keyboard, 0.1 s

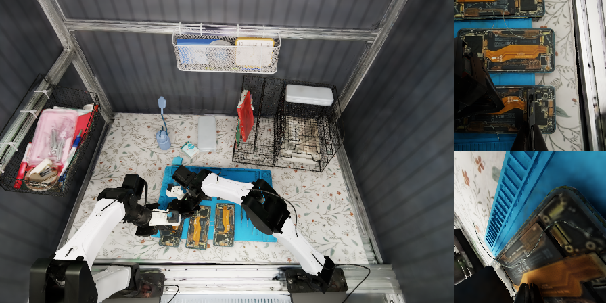R -171 908 308, -53 74 -41, 61 67 42, 0. L -193 833 256, 50 87 -4, -7 0 -100, 1. Camera 932, 2 82 57, 100 -3 0

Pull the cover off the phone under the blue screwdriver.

L> x1
